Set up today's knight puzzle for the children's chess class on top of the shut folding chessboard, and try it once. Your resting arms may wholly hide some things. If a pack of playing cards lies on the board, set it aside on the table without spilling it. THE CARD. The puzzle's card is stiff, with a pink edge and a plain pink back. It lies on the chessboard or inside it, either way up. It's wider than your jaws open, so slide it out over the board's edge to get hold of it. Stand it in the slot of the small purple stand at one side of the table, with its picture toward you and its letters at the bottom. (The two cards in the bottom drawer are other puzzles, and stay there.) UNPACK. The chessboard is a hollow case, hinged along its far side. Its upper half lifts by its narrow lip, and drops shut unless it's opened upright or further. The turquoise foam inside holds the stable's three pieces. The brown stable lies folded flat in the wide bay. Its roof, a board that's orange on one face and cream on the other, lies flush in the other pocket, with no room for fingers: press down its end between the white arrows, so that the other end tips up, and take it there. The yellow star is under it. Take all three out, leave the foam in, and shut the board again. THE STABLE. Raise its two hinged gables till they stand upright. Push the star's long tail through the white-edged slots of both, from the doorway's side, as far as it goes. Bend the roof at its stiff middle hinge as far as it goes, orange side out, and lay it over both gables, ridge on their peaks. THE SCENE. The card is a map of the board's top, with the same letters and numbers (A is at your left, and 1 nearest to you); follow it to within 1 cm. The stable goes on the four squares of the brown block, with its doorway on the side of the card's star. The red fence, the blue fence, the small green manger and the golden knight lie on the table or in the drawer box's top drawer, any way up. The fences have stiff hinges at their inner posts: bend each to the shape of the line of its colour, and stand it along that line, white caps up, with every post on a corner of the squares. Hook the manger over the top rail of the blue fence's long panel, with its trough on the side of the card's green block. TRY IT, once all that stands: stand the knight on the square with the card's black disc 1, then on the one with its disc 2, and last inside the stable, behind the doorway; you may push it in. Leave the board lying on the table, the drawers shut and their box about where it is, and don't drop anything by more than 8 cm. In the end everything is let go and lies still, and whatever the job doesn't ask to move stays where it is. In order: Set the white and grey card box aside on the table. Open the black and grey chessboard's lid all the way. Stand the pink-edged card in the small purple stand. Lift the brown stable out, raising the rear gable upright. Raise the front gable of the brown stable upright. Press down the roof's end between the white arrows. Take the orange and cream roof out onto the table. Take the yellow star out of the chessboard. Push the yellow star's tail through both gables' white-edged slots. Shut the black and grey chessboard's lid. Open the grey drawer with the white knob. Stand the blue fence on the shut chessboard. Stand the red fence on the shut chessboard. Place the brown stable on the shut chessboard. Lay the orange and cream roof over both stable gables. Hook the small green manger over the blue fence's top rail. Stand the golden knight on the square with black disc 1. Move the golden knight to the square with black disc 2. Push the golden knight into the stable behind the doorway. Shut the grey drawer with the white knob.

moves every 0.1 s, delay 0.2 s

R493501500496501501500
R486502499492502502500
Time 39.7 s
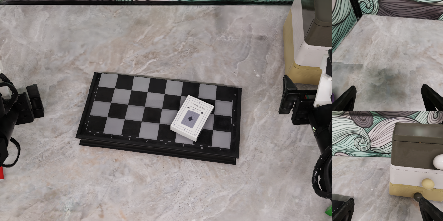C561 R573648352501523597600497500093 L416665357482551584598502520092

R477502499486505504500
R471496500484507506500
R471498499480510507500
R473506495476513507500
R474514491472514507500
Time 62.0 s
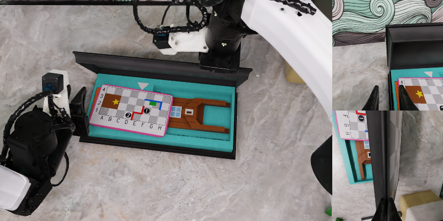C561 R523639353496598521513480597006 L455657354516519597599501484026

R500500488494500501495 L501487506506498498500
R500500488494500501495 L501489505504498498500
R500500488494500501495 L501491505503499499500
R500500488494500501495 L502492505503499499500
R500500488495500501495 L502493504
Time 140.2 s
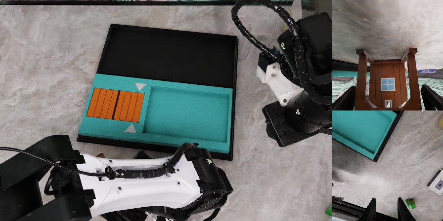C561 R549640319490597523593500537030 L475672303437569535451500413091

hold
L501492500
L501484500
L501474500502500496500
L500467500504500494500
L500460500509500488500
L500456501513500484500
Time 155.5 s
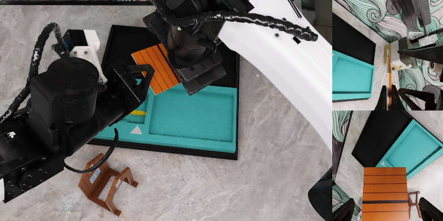C561 R507621344491591541551540423092 L495620337556533576556418494004

L501503499
L501504499
L501503500
L500504500
L500503500
L500503500
L500503500
L500502500
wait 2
R501502504
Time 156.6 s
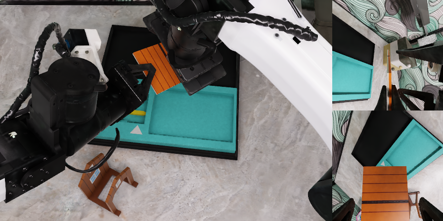C561 R507621344491591541551540423092 L495620337556533576557418494004

R502504507
R501508508
R500510509
R498512508
R497510509
R497508509
R497506509
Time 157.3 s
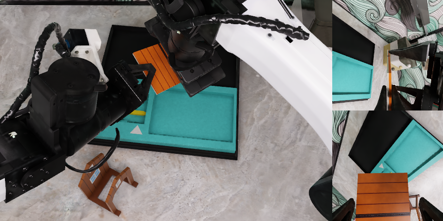C561 R508627346492591540551538423092 L495620337556533576557418494004

R498504507
R498501505
R499500504
R499498503
R500498502
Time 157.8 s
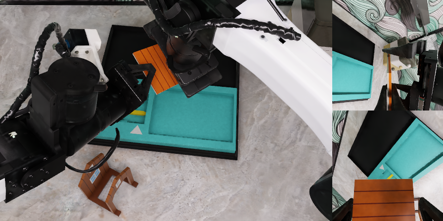C561 R507629347492591541551539423092 L495620337556533576557418494004

R500498502
R501499502
R501499501
hold
hold
hold
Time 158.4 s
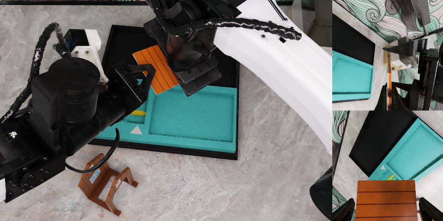C561 R507629348491591541551540423092 L495620337556533576557418494004

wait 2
R500498500
R500498500
R500498500
R500498500501500500460
R500498500501500500460
R500498500501500500460
R500498500501500500460
R500498500501500500460
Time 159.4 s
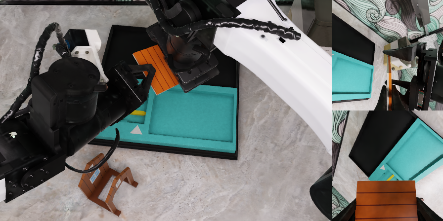C561 R507629348491591541551539423077 L495620337556533576557418494004

R500498500
R500498500
hold
R501498500
R501498501
R501498500
R501498500
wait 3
R499500500498499503490 L498503501502501496496
R498501500495497507490 L496504502504503493496
R495503499492494511490 L496506501506505489496
R492504498489492515490 L495507500507506488496
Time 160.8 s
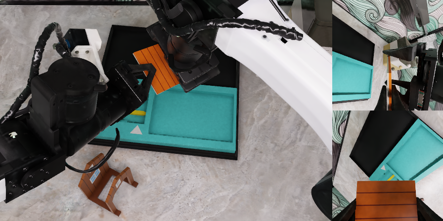C561 R508629348490591541551540424078 L496620337558530576555417491004

R490504497488490518490 L494507499508506488496
R490503497488490519490 L494506499509506488496
R490502497488490519490 L495505500509507488496
R490502498488490519490 L496506501509507487496
R491502498488490519490 L496507502509507487496
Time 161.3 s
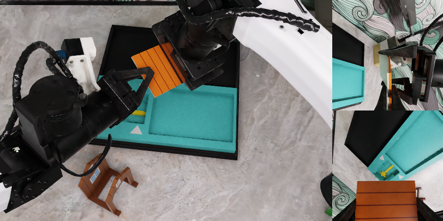C561 R506630347470591527551539423078 L495622337568514572540411479004

R490504497487490519490 L495508501509506487496
R488504497487490519490 L494509500508506488496
R487505496486489520490 L493510500508506488496
R487507497487490517490 L493511500506505490496
R488510497487492515490 L493513500504503492496
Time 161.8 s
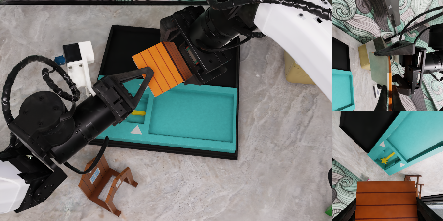C561 R505629347450586514550542424078 L495622338575492565521409464004

R489510497489494511490 L493512499501502495496
R490508497491495509490 L493510499500501496496
R491508498492497507490 L493510499
R492510499493497506490 L494511500
R492511500493498505490 L494511500497499500518
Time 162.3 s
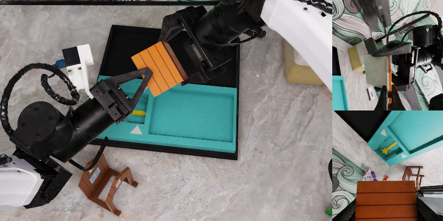C561 R504629346441581506550543425077 L495623338577482561512410458004

R492511500493498505490 L494511500497499500518
R493509500494498504490 L495510500497499501514
R495508500496499502490 L498504500
R496503499
R498499499
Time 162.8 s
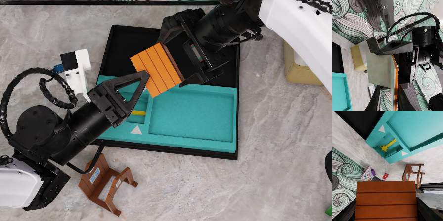C561 R503631346438579501550540423078 L493626338577484562512409461021

R499498500
hold
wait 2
L495500496
L490501492
L483504486501501502500
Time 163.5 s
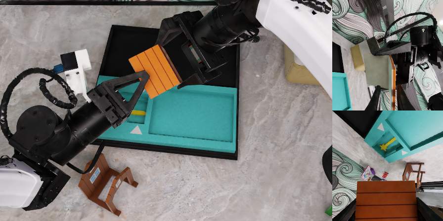C561 R502631346437578500550540423078 L493626338577484562513409462021

L478504482502502503500
R506502497500500498490 L483511489505510513500
R512505494499501496490 L492517497508518523500
R524512487499501492490 L501521503510523529500
R536517480499501488490 L508523501510527532500
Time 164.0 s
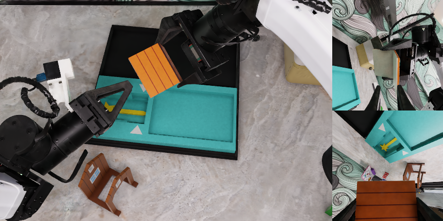C561 R502631347438578501550540423078 L484630336579490561520411459021

R554522473500502483490 L510523497508527530500
R565522468502502479490 L508525494506526529500
R570528465503502477490 L506525493505524526500
R571534466503501476490 L504524493504522524500
R569542468503501476490 L502523494504520523500
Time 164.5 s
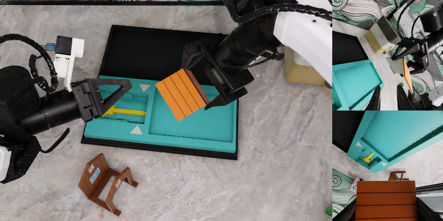C561 R520642336454589499553526420078 L485636340591514539536427442021

R567547471503500476490 L501526495502519522500
R565550474503500477490 L499529496501519522500
R563550476504500478490 L498531495500518522500
R557546480505500480490 L498531494501519524505
R550541483505499482490 L498530493502520525505
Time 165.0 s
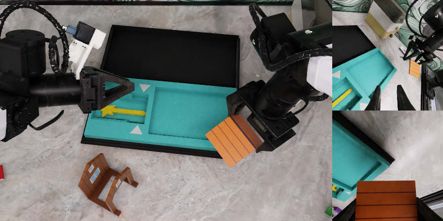C561 R544661322479598496556509418078 L485642343590536523541443429021

R539531488505499485490 L497529493502519525500
R533524491505499487490 L496529491501519524500
R525515494504499490490 L495528490500517523500
R520510495503499492490 L497526490500517523500
R514505496502499494490 L497525491500517523500
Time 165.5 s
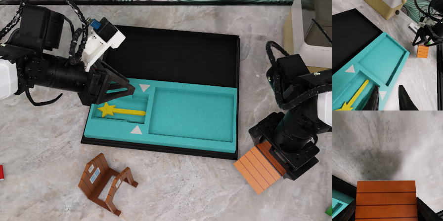C561 R557674317495600498557501418078 L484649346580559510539460417025

R511503494501499495490 L496524492501518524500
R509502492500499496490 L495526494501518526500
R509502491500499496490 L494527493502519528500
R509502490499499496490 L493528494502520529500
R509501490499500496490 L491528494502521531500
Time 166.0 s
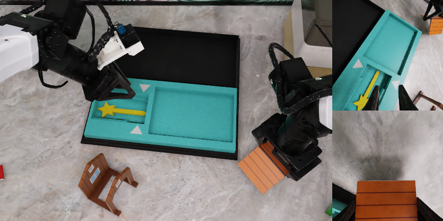C561 R558675318497600501557503418078 L484656349562578502531478408025

R507500492499500497490 L489528495502521532500
R505499494 L488529495502521533500
R504500495 L487528494502521533500
R502501496 L486527495502521533500
R501501497 L486524495501518530505
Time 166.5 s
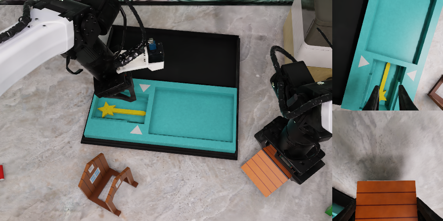C561 R560675316499600501557501418078 L483665352532595500512496401025

L486520496500516527505
L487515494499512522500
L488511493498509517500
L491507490497506512500
L493505490496504508500
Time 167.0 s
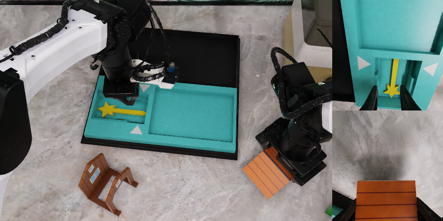C561 R560675316500600500557500418078 L481671354506600504495504400030

L496504490495503506500
L498504489495502504500
R499506500 L499504489495502504500
R499511500 L499505489494502504500
R499514501 L499504490495501503500
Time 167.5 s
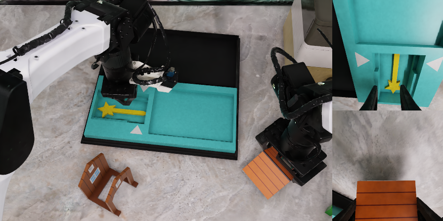C561 R560676315500600500557500418078 L479671354502600505492505400030

R498515504 L499503492496501502500
R498513505 L498501494
R498510505 L499500497
R498507505
R498505505
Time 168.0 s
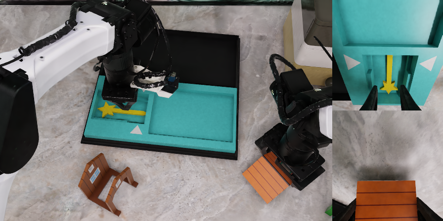C561 R561679314500600499557499418078 L479672352499600500491500400030

R498505504501500500516
R499505503500500500516
R499505503500500500514
R499504502
R499503502
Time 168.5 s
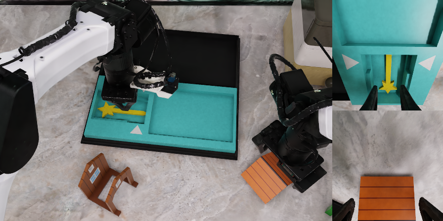C561 R561680315500600500557500418092 L479672352499600500491500400030

hold
hold
hold
hold
hold
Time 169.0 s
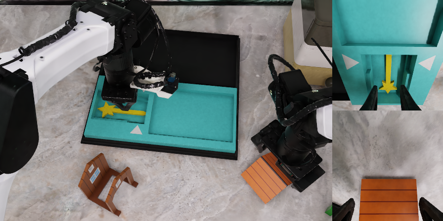C561 R560681316500600501557500418092 L479672352499600500491500400030

L500508501
L500516500500502500500
L500522499
L500524500
L500522501
L500519501
L500517501
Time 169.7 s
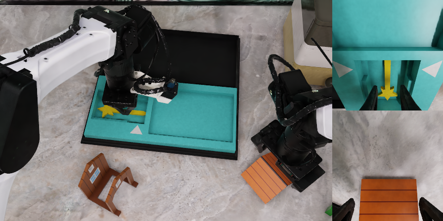C561 R560681316500600500557500418092 L479678351499600500489500401030

L500515500
L499514500
L499513499
L499510499
L499508498
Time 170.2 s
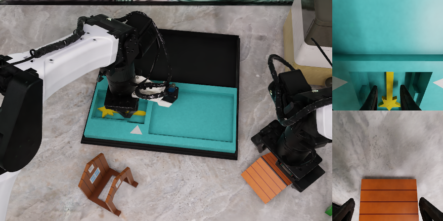C561 R560681316500600500557500418092 L479682352499600501489501401030

L498507498
L498507498
L498506497
L498506497
L498506497
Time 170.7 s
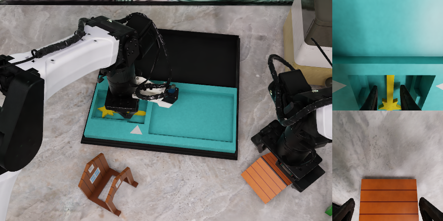C561 R560681316500600500557500418092 L479682352499600501489501401030

L499504498
L499502499
hold
hold
L500500500500501500469
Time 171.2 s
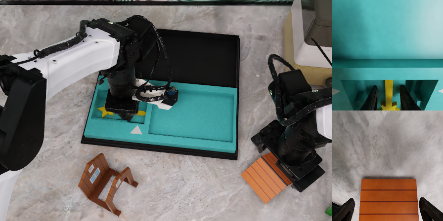C561 R560681316500600500557500418092 L479684352499600500489500401030

L500500500500501500469
L499500499500501500488
L499500499500500500492
L499500499500500500492
L499500499500500500492
